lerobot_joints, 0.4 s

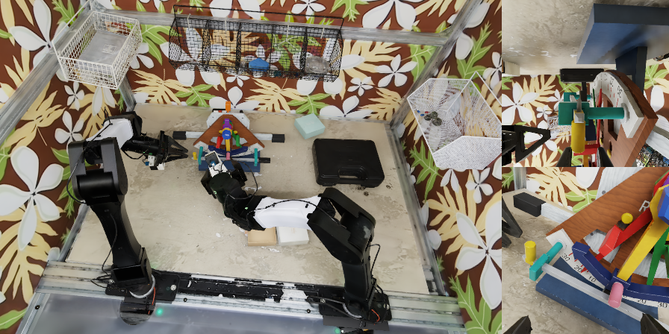R joints 62 113 68 25 40 -3, 336 118 150, 89 35 -28, 42 -87 26, 81. L joints 14 116 86 -62 64 -85, 396 250 129, 19 -87 -45, 98 19 3, 21. Camera -158 2 876, 57 2 -82, 8 -100 3
{"right_j1.pos": 62.3, "right_j2.pos": 113.2, "right_j3.pos": 67.9, "right_j4.pos": 24.9, "right_j5.pos": 39.9, "right_j6.pos": -2.6, "right_grip.pos": 85, "left_j1.pos": 13.9, "left_j2.pos": 116.1, "left_j3.pos": 86.1, "left_j4.pos": -61.9, "left_j5.pos": 63.6, "left_j6.pos": -85.0, "left_grip.pos": 22}

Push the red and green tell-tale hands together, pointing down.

{"right_j1.pos": 61.9, "right_j2.pos": 117.6, "right_j3.pos": 73.6, "right_j4.pos": 27.8, "right_j5.pos": 54.7, "right_j6.pos": 11.2, "right_grip.pos": 98, "left_j1.pos": 13.3, "left_j2.pos": 114.3, "left_j3.pos": 89.4, "left_j4.pos": -67.7, "left_j5.pos": 54.4, "left_j6.pos": -67.4, "left_grip.pos": 11}
